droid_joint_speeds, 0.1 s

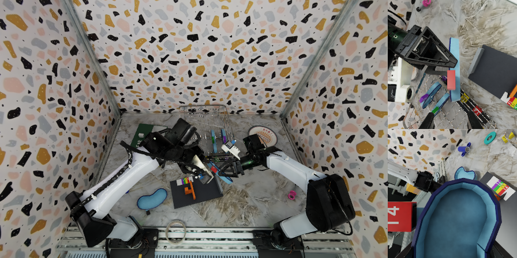R joints 19 90 57 -38 -71 -15, 228 -60 185, -21 92 -32, 63 -12 -76, 69. L joints -42 83 89 -63 25 96, 205 22 286, 9 -65 -76, -52 62 -59, 32. Camera -110 67 870, 64 -1 -77, 1 -100 2

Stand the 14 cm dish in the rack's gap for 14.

[0.00, 0.00, 0.00, 0.00, 0.00, 0.00, 0.41, 0.01, 0.01, 0.01, 0.00, 0.01, 0.00, 0.66]
